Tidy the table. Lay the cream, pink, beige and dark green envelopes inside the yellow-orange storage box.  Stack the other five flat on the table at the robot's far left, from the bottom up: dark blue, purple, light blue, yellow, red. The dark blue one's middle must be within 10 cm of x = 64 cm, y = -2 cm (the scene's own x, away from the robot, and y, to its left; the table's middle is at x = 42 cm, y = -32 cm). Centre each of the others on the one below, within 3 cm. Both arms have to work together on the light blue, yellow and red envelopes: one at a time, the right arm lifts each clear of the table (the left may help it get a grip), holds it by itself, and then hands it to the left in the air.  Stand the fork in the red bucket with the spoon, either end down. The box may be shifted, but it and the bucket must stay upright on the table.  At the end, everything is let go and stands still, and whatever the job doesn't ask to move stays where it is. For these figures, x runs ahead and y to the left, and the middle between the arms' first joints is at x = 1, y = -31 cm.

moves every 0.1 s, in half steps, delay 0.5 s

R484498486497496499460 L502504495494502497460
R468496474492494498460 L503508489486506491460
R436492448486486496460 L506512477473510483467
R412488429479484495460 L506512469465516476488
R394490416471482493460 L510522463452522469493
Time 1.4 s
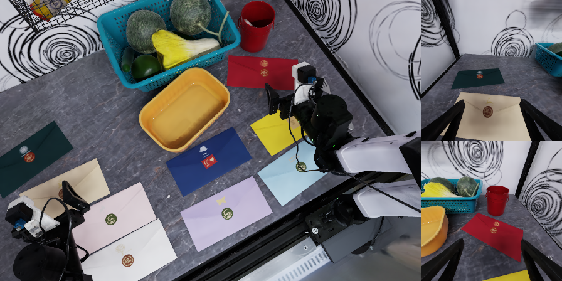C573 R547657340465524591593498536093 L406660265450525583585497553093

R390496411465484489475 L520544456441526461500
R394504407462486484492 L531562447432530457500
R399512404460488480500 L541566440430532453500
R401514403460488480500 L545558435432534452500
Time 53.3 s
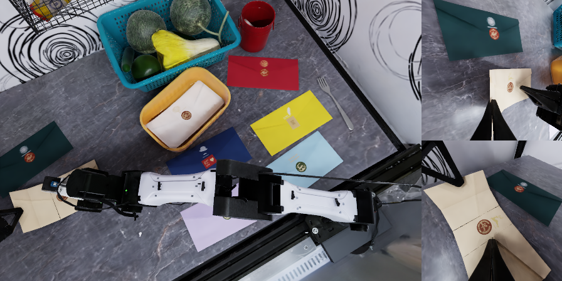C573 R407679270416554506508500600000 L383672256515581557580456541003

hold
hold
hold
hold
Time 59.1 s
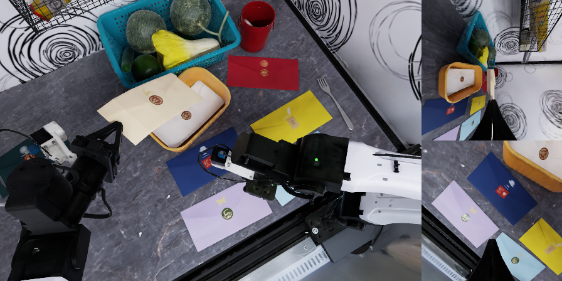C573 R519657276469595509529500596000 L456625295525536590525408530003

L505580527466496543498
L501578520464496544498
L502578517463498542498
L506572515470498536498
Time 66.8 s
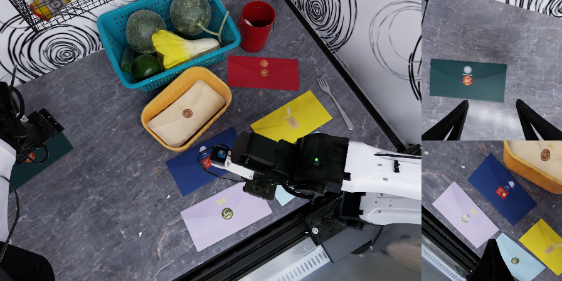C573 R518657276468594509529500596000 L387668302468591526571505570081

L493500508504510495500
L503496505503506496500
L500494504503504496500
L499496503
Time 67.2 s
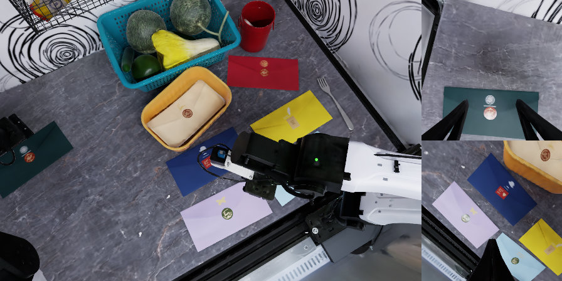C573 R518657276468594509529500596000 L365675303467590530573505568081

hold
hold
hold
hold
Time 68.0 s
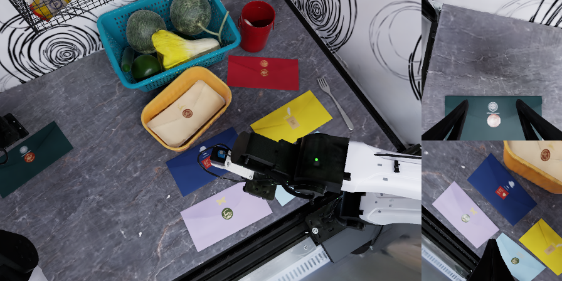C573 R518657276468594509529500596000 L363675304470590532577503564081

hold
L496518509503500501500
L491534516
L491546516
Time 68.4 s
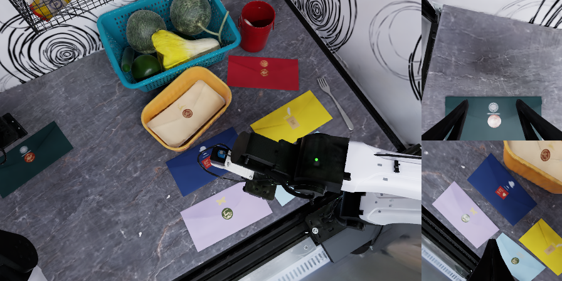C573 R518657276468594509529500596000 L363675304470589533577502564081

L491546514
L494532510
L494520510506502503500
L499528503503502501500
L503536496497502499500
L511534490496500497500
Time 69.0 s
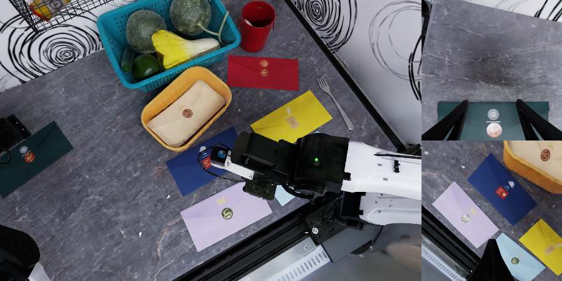C573 R518657276468594509529500596000 L363681305471590532577502564081

L518534483495500496500
L533534469494500497500
L547534457493500495500
L557532449489500492500
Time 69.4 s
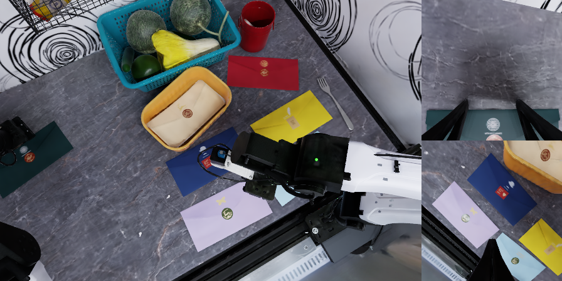C573 R518657276468594509529500596000 L362685306471590533577502564081

L567532447488500490500
L569530446485500490500
L573530441485498490500
L575530445485498490500
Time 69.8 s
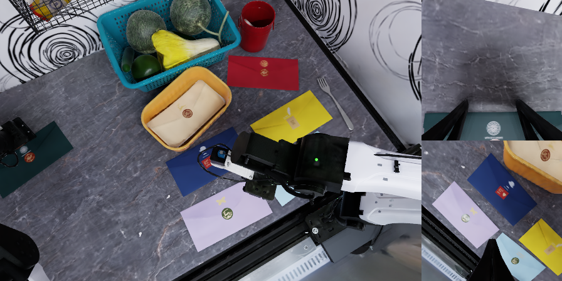C573 R518657276468594509529500596000 L362685306468588536577502564081

L577530444485500490500
L578530443485500490500
L578528443485500490500
L579528440485500490500
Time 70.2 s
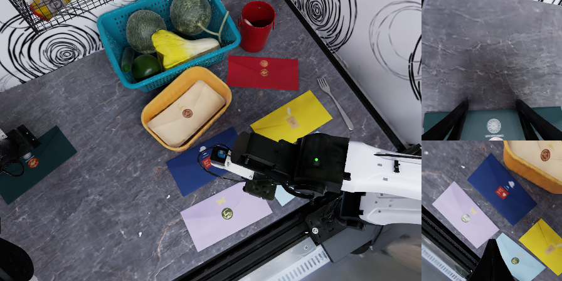C573 R518657276468594509529500596000 L366685300467587537577502564081

L577528441485500490500
L577526441485500490500
L577526441485500490500
R479504500502498504500 L576526439485500490500
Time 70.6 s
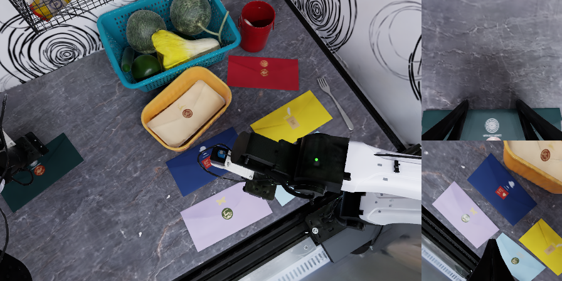C573 R518657276468594509529500596000 L373685295467587537577502564081

R461508498501498506500 L576526439486500491500
R415514497503496514500 L574524438486500491500
R377520495504494520500 L574524438486500491500
R342522493506492528500 L574524438486500491500
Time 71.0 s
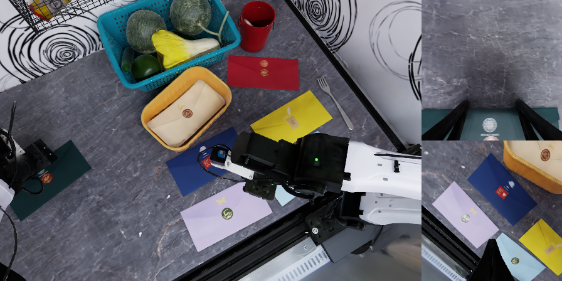C573 R518657276468594509529500596000 L378685291467587537577502564081

R323520494508492536500 L574524438486498491500
R313518497508494541500 L554506458490498494500
R308514497509494543500 L533488478495498496500
R308512497509494543500 L516470487495500496500
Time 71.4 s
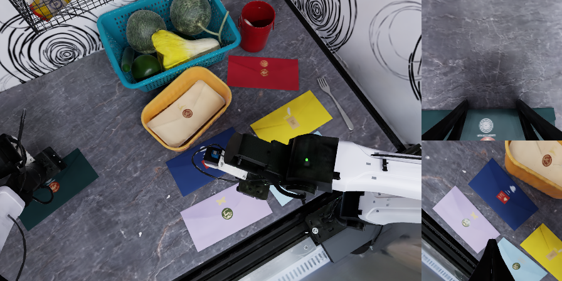C573 R513659276467594509528501596000 L386685285467587537577502564081

R308510496509494543500 L508452494
R311512494509494543500 L501444477492504489461
R313514493508494541500 L495438464492510481461
R316516491508494541500 L485434433489518470479
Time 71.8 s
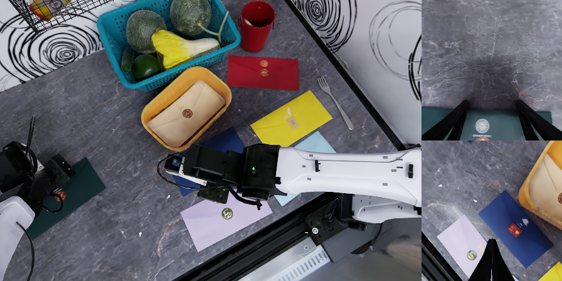C573 R489665275455589509523502597000 L392685281468587536577502564081

R316518491508492541500 L478434407483524459500
R320518489507492539500 L483446396479530452500
R323520487509490538500 L496460389478536446500
R338520484508490536500 L514488393475538443500
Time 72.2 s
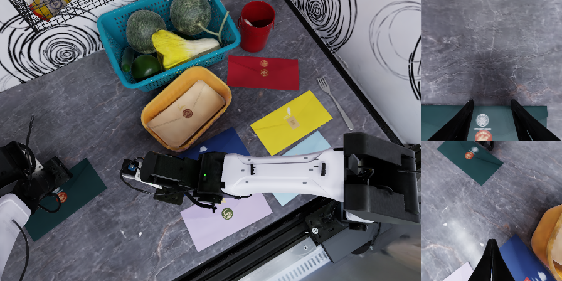C573 R461669274440580509518502598000 L393683279473591532578501563053

R352522481508490532500 L529514396474538442500
R389522482508490523500 L539518416477534449500
R418520482507492517500 L541506436483528459500
R457518482505494509500 L537492462490520473500
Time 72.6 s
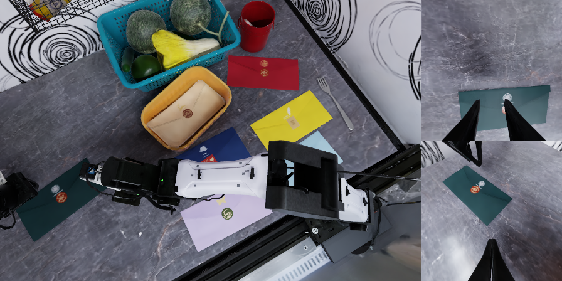C573 R432673275427567509515503599000 L383673267490595528581492559043

R480520483505494504500 L533488480495512482500
R495526482 L528490490498508488500
R498528483 L522492495500504491500
R498528483 L519492497501502493500
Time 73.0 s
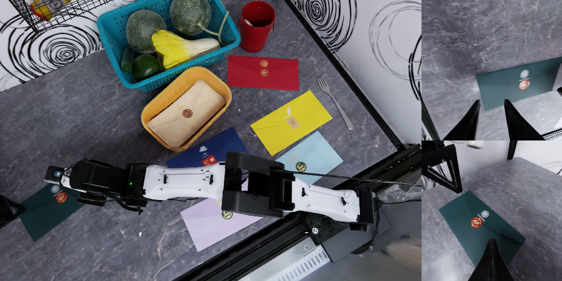C573 R410675275417555509512502599000 L379674253515597517584479549043

R498528483 L517494498501502493500
R497526486 L514494497499502494500
R499520489 L511494499
R497508495 L506496499
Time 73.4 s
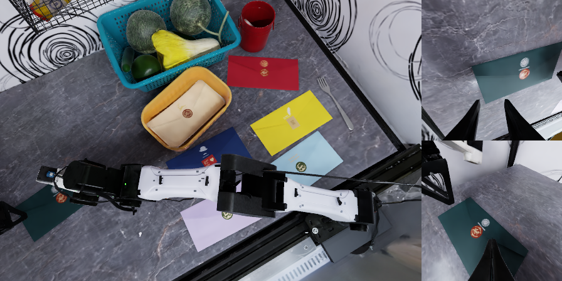C573 R406674275415551509512501599000 L381674250522597513586475545043

R497496499 L503496501
R498494501
L499498503
L499498503
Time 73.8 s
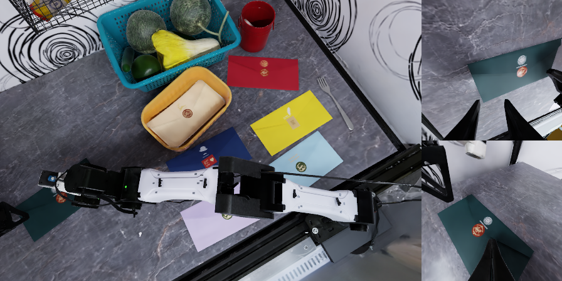C573 R406677273415552508510500600000 L383673250525596513585472544043

hold
hold
L496498502
hold
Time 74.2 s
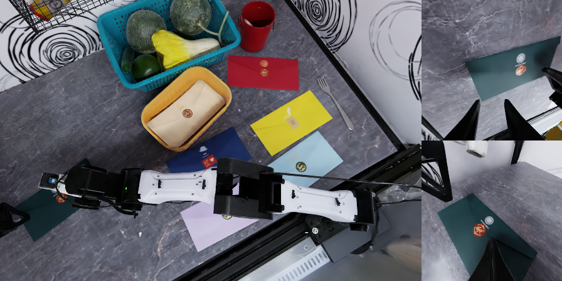C573 R406678272415552508509500600000 L384673249526596512585471544043

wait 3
R498506501 L490510494497502506500
R496510502 L477520487495504512500
R496510500 L471528484494504514500
R496510500 L472534481493504513500
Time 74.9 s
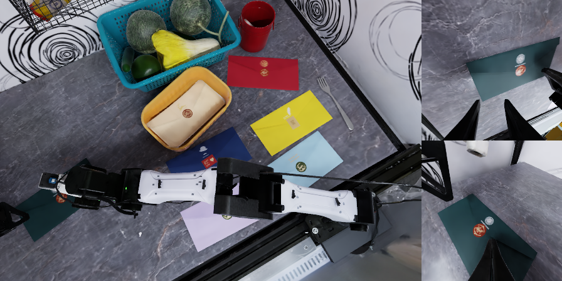C573 R406678272415552508509500600000 L383673250525596513585472544043

R496506500 L479544482493502508500
R496500500 L486552482493500504500
R496496500 L491558482492500502500
R496498500 L494558480491500500500
L494554480491500500500
L495550482494498501500
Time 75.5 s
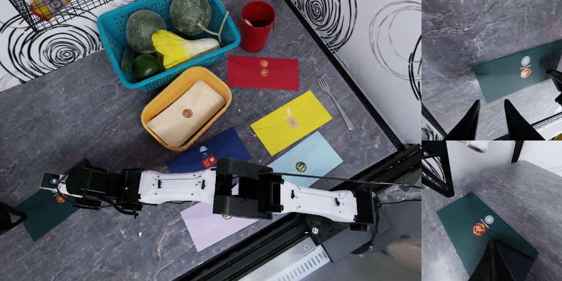C573 R406679272415552508509500600000 L381674250520597512588476542043

R502504499 L497540481494498501500
L498532483494498501500
L500524487494498501500
L501524488493498499500
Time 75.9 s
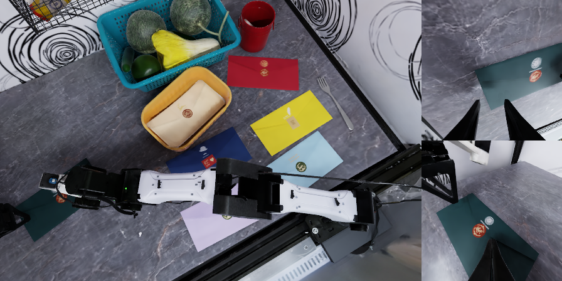C573 R405678272415552508509500600000 L380679249520597511588478542043

L510522493495498498500
L520522499494498497500
L524520503494498494500
L527516508498498492500
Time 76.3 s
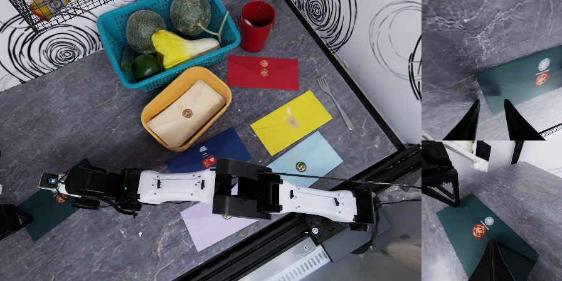C573 R405679272415551508509500600000 L380682249519598511588478541043

R498512501 L531514511500498491500
R494522501 L533514512499496489500
R494532501 L533514512499496489500
R494532501 L532514510499496489500
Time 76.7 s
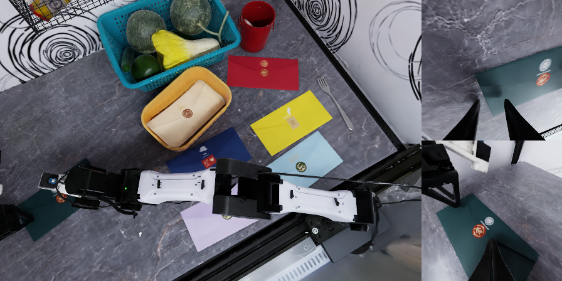C573 R405679272415551508509500600000 L380682249519598511588478542043

R509550500498500492500 L528516506497496490500
R524574499498500483500 L522516499497496490500
R538604498497500472500 L529516503496496493500
R551636498496500463500 L536516508496498493500
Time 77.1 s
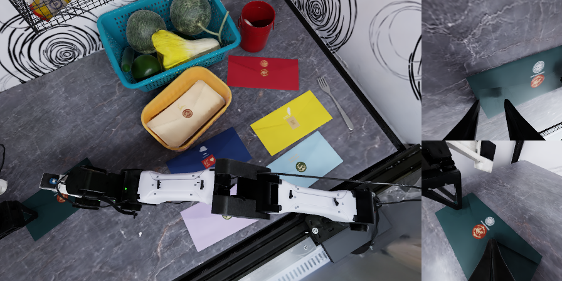C573 R405681272415552508509500600000 L383682251521597511588476541043

R553634497496500462500 L535516522504496495500
R553632497496500462500 L530512536512494498500
R553630497496500462500 L533508532530490505500
R553630497496500462500 L534506530544488511500
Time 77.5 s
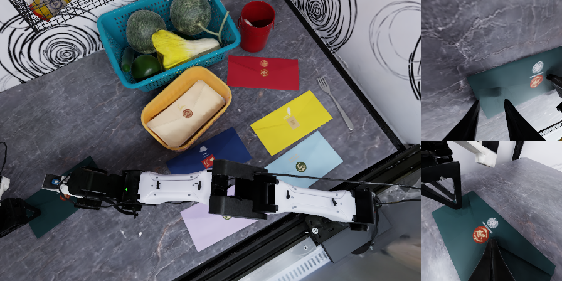C573 R404683272415552508509500600000 L384682253522597512588475541043

R554630496496500462500 L536502530557486513500
R554630496496500462500 L536496533564484509500
R554630494496500462500 L532492526563478503500
R554630494496500462500 L528490519558474499500
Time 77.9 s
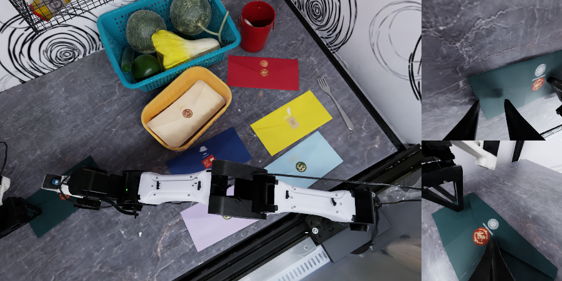C573 R404683272414550508509500600000 L384683253519597513587478544043

R554630494496500462500 L525480525547462491500
R555630493495498460500 L520472533537454485500
R554630492495498460500 L519466535530450480500
R554630492495498460500 L519458535530450480500
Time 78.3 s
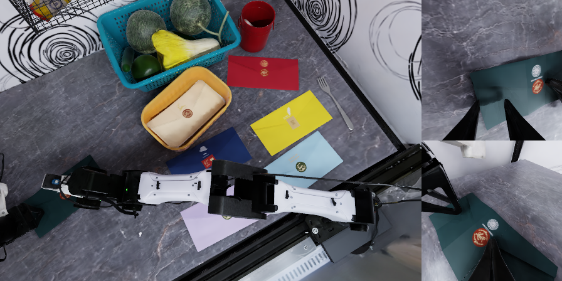C573 R404683273414550508510500600000 L386683253502594534587481546043

R554630492496498462500 L521458532526460484500
R554630492495498460500 L521462527522468486500
R554630492495498460500 L521468523516486492500
R554630492495498460500 L518472517512498496500
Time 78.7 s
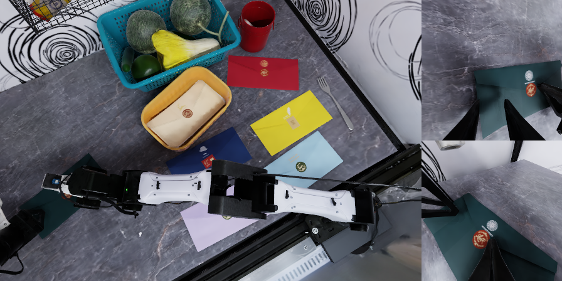C573 R404683273414550509510499599000 L387683253494587548578474557043

R554630492495498460500 L511472508509514500500
R554630492495498460500 L504472500508526498500
R556630491495498460500 L494470497507530501500
R556630491495498460500 L480470492506528503500
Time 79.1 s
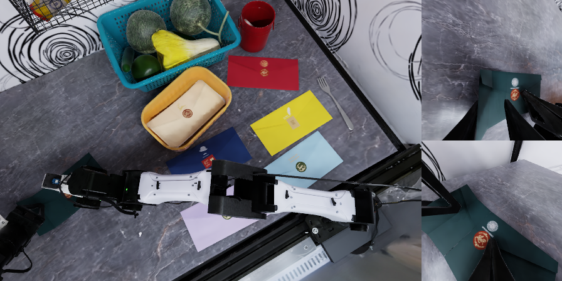C573 R404683273414550509510499599000 L390678256490583555561462569043

R556630491495498460500 L473492483504520503460
R556630491495498460500 L470514473502512499460
R556630491495498460500 L480516479502508499479
R555630493495500460500 L492506489503506501500
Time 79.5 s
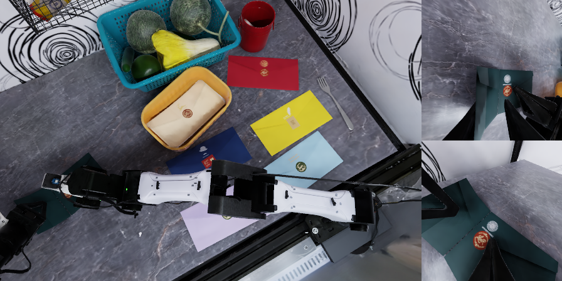C573 R404683273414550509510499599000 L393676257495582557563459566043

R556630500495500460500 L495494496501506502500
R557630501495502460500 L496488497
R544594502498502470500 L496490497
R530558505498502479500 L495496496
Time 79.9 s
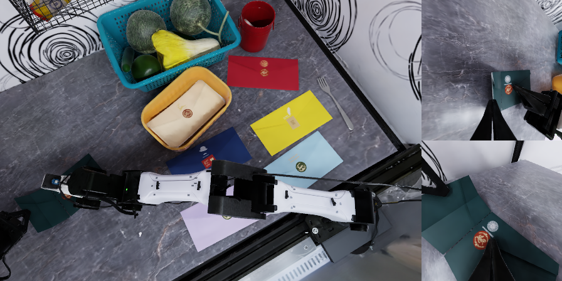C573 R404683272414550508509500600000 L388672255499581559569457559003

R517522507498502488500 L495498496
R504486507499502498500 L495498496
R522464507 L494498494
R536440504 L494498494
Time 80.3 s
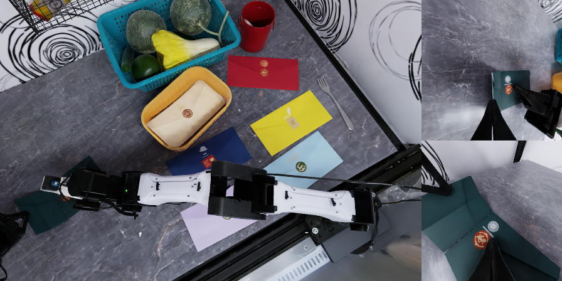C573 R403683271414550507508500600000 L387672254501580559570457557003

R534442505499502494500 L495498496
R517444507 L493498499
R502442508 L494496501
R500442509501502506500 L495496503
R500442509501502506500 L495496503
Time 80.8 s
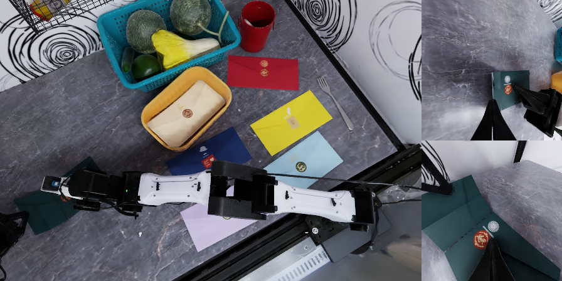C573 R405683271414550506508501600000 L388672254502581559570457557003

R499444507501502506500 L495496503
R497444506501502506500 L495496503
R492446506501502511500 L496498502
R489456506501502511500
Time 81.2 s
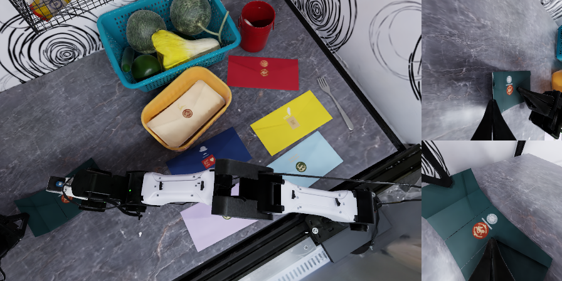C573 R408683271416554506508501600000 L388672253502581559570457556002

R491472505500502509500
R494488501
R494496501
R496498500
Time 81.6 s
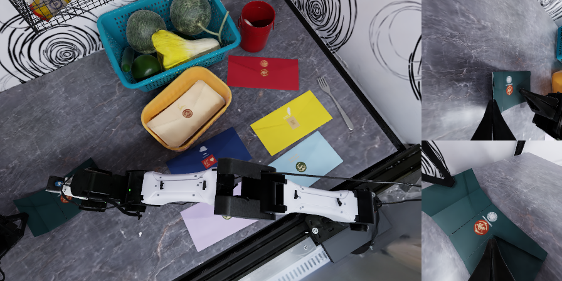C573 R409680271417555506508501600000 L387672253502581559571457556002

hold
hold
R500504500
R502508499
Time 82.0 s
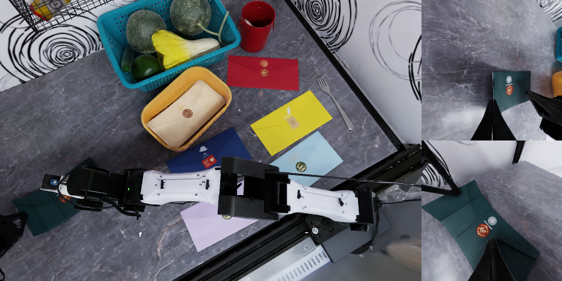C573 R408676271415553507508500600000 L387672254501580560571457556002

R503508501
R502508499
R500506500
hold
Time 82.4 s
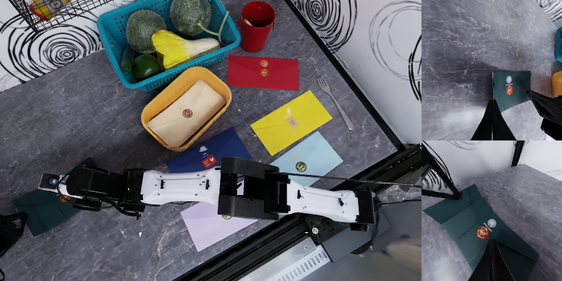C573 R408675271414551507509501600000 L387672254501580560571457556002

hold
R500504500
hold
hold
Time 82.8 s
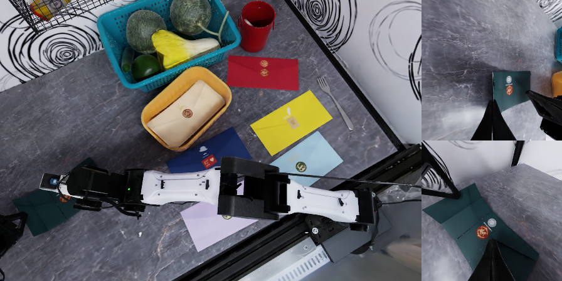C573 R408675271414551507509501600000 L387672253501580560571457556002

R523500501499500494500 L514486509
R547498503499502489500 L528470515
R590488504498504483500 L557440531504500498498
R613456508496506484500 L579418542503498494498
R631432512496508484500 L595400547510494481498
R638426517496510484500 L597390546516490467498
R649444516495510478500 L591382544525486453498
R660468515494510472500 L591370549536486445498
R665484512494510467500 L594362554542486439498
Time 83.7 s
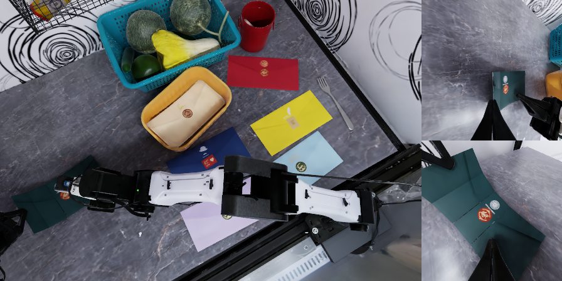C573 R418681270420560507509501600000 L391665257500578562571456555002

R669488512494510463500 L596354558546488437498
R673488510494510463500 L597366564543490441498
R675488509494510463500 L598382566541490444498
R681492508493510461500 L595420565531492456498
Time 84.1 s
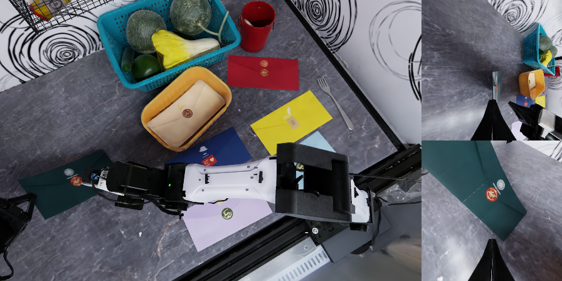C573 R440669272426566509513502599000 L405648263507571570563443552002

R683494507494510458500 L588444564524492465498
R686498506493510456500 L582468570517490477498
R690500504492508455500 L577482572514488488498
R682504501492508455500 L578492574512488493498
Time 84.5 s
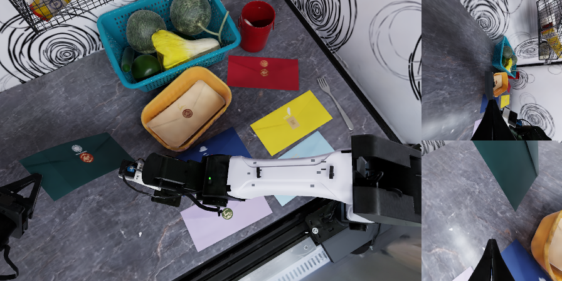C573 R465664274436576510518503598000 L420627271518551584542419540002

R673506497491506457500 L575498578510486497498
R640512491491502462500 L567506575508486498498
R614518489493498465500 L561512572506484499498
R578520488492496472500 L528502553509484500498
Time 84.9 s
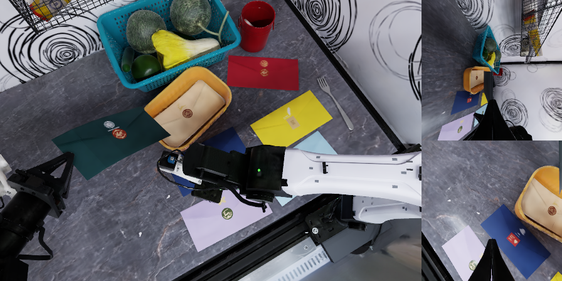C573 R490658276447584512525502597000 L438621280527539588527409532002

R554522487493494479500 L502492538510486502498
R537518489496494484500 L486488525510488502498
R528516490496494488500 L486490521508490502498
R524512490496494488500 L490494519505492502498
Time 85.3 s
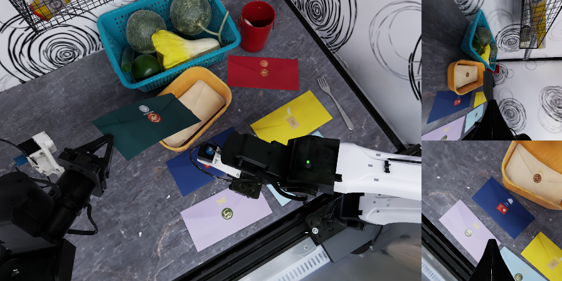C573 R510655278459590513531501595000 L454622288529537588525408530002

R524512490497494490500 L491498516504494503498
R520510491496496493500 L494500514
R512506493497498495500 L498496510
R505502497 L501492506
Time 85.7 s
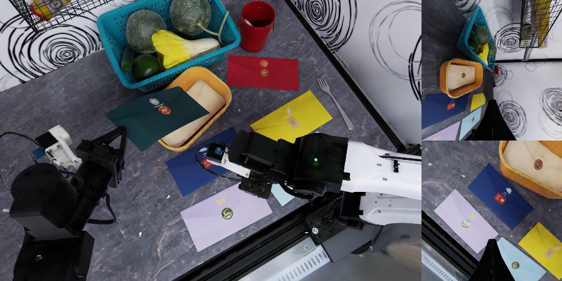C573 R515656278465593512531500595000 L458622292526535590524407529002

L502490504
L502490504
L501492502
L501494502
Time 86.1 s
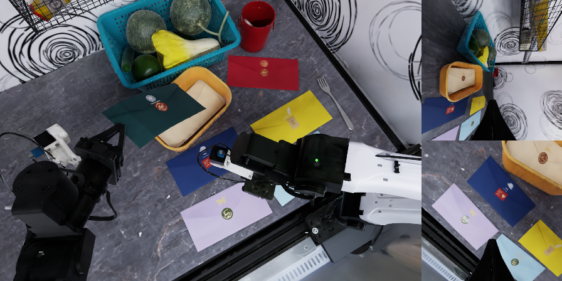C573 R518657277468594510530500596000 L457623294523535591524407529002

hold
hold
hold
hold
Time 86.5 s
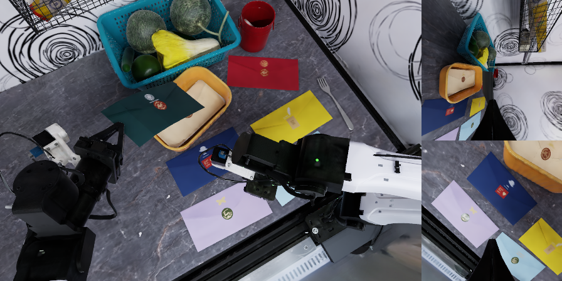C573 R519657276469595509529500596000 L457622294523534591524407529002

hold
hold
hold
R496496502
R496496502
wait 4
L508528511494500506498
